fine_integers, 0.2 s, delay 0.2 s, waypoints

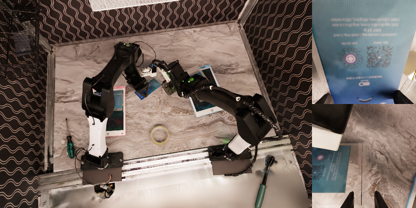R 346 -31 95, 46 31 -83, 56 -83 1, 27. L 317 97 77, -42 -26 -87, -71 -51 50, 75. Camera -25 36 918, 31 -1 -95, -7 -100 -2
34628,-3130,9472,-27312,-8484,-8267,2653,31720,9723,7697,23726,-12285,-3599,7492

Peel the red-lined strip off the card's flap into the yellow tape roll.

34583,-3117,9437,-27387,-8547,-8266,2079,31739,9699,7719,23767,-12307,-3621,6180
